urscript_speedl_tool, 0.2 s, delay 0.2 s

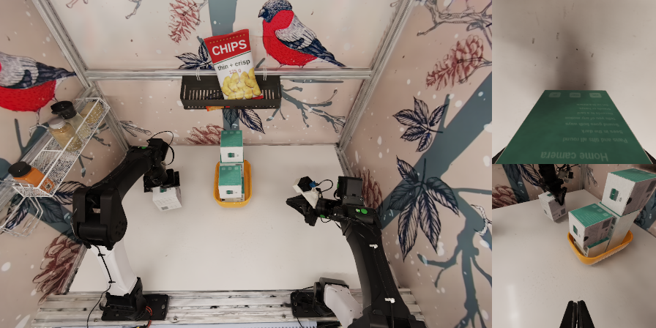R 145 629 370, -79 43 44, 49 0 87, 0. L -323 765 515, -3 99 15, 97 0 23, 81. Camera 874, 0 76 64, 100 0 0

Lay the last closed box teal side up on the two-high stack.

speedl(in_tool([0.000, 0.000, 0.000, 0.00, 0.00, 0.00]), a=5) # right
rq_move(255) # right
speedl(in_tool([0.062, 0.074, -0.099, -0.10, 0.70, 0.08]), a=5) # left
rq_move(56) # left
